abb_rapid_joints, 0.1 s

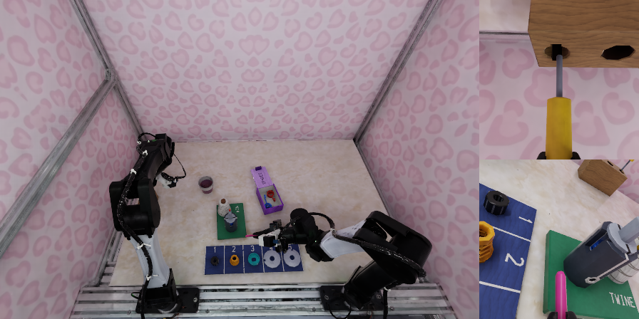R joints 42 92 19 48 -35 -49, 191 2 82, 15 92 -36, 86 6 50, 6. L joints 5 115 97 -68 -44 95, 385 457 157, -2 70 -71, -100 -4 -1, 16. Camera -115 61 884, 64 0 -77, -1 -100 -1
T_ROB_R: MoveAbsJ [41.9,92.3,18.8,47.6,-35.3,-48.7], vmax, fine, tool0;
T_ROB_R: g_MoveTo 6.4;
T_ROB_L: MoveAbsJ [5.2,114.7,96.7,-67.6,-44.3,95.1], vmax, fine, tool0;
T_ROB_L: g_MoveTo 15.6;

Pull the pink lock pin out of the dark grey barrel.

T_ROB_R: g_MoveTo 0.2;
T_ROB_L: MoveAbsJ [5.0,114.7,95.2,-65.6,-44.2,94.8], vmax, fine, tool0;
T_ROB_L: g_MoveTo 0.0;
